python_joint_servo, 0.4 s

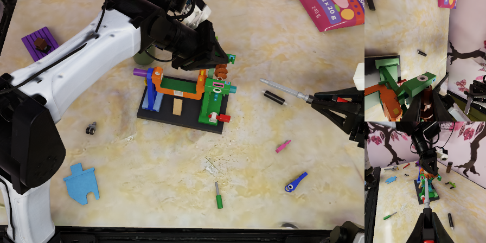R joints -22 67 52 -58 -72 -72, 249 -231 235, 44 85 -30, 89 -46 0, 15. L joints -33 119 106 -44 37 -41, 377 -59 181, 6 -74 -67, -9 -67 74, 18. Camera -2 12 712, 41 1 -91, 1 -100 -1
right.servo_j([-0.388, 1.169, 0.902, -1.016, -1.263, -1.258])
right.gripper.move(0.015)
left.servo_j([-0.573, 2.071, 1.859, -0.769, 0.650, -0.712])
left.gripper.move(0.018)

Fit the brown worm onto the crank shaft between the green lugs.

right.gripper.move(0.000)
left.servo_j([-0.585, 2.017, 1.756, -0.653, 0.615, -0.704])
left.gripper.move(0.000)
